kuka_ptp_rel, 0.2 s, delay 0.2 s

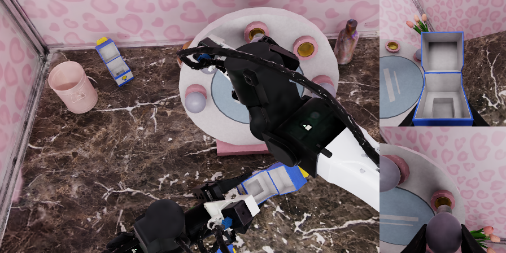R joints 45 103 96 -19 40 -44, 442 -16 305, 93 5 -37, 35 -47 81, 42. L joints -50 75 22 46 2 29, 240 -1 177, 59 -80 -15, -75 -47 -45, 46. Camera 4 1 856, 47 15 -87, 7 -99 -13

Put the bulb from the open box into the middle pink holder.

R: PTP_REL {A1 0.06, A2 -0.02, A3 0.00, A4 0.00, A5 0.07, A6 0.08}
R: GRIP(35.7)
L: PTP_REL {A1 0.16, A2 0.11, A3 -0.07, A4 0.28, A5 0.36, A6 -9.88}
L: GRIP(44.5)
